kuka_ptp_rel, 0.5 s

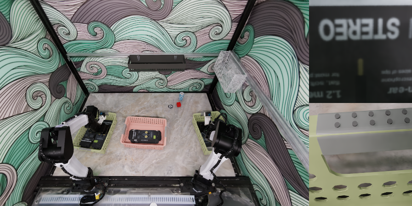R joints -26 108 37 33 -25 -17, 406 -424 26, 84 7 -54, 7 -100 -3, 69. L joints 5 97 59 -45 7 10, 316 307 43, 15 -11 -98, -12 -99 9, 79. Camera -133 -66 883, 65 1 -76, 0 -100 -1

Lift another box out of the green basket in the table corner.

R: PTP_REL {A1 0.98, A2 -0.39, A3 4.13, A4 -9.65, A5 2.27, A6 -0.82}
R: GRIP(69.8)
L: GRIP(78.2)
